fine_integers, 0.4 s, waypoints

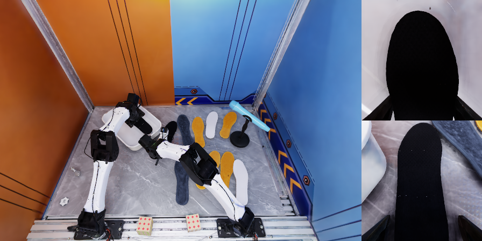R 422 39 14, 68 -19 -71, -25 -97 2, 91. L 600 235 42, 44 9 -90, 69 -67 27, 76. Camera -129 -56 878, 65 0 -76, -1 -100 -1
42229,3909,1427,27865,-3449,11428,9056,60050,23465,4193,26910,12315,6779,7576

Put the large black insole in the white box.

42280,4201,706,27974,-3309,11380,9136,60466,23235,2915,26760,12144,6697,5606
